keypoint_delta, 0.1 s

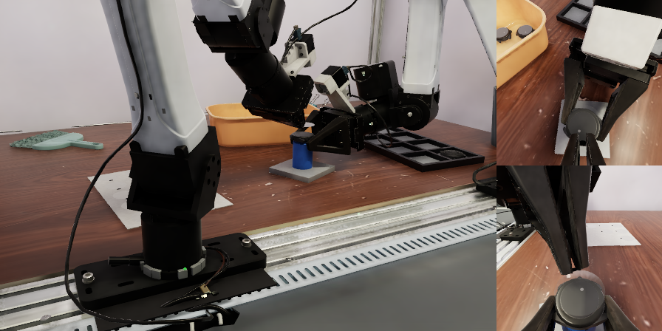R 99 210 765, -86 16 -49, -49 1 87, 40. L 81 169 746, 45 65 61, 80 0 -60, 7. Camera 266, 0 32 95, 100 0 0

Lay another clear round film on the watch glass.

R500500500498500504503500495 L501504500495502501502502495
